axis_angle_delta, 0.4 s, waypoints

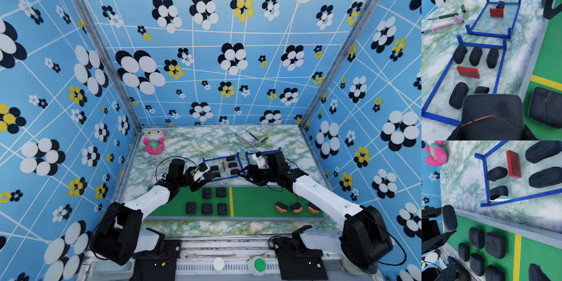R 273 -93 152, 31 70 -64, 0 -67 -74, 66. L 289 92 122, 40 -77 -50, -91 -41 -9, 52. Camera -112 64 893, 63 0 -77, -1 -100 -1

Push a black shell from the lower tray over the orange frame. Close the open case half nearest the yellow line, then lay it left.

right position: -2.6 -5.1 -2.4; rotation: -0.84 0.23 -0.50 18.3; gripper: 6.6
left position: -3.1 4.5 -1.7; rotation: 0.53 0.15 -0.84 17.4; gripper: 3.8
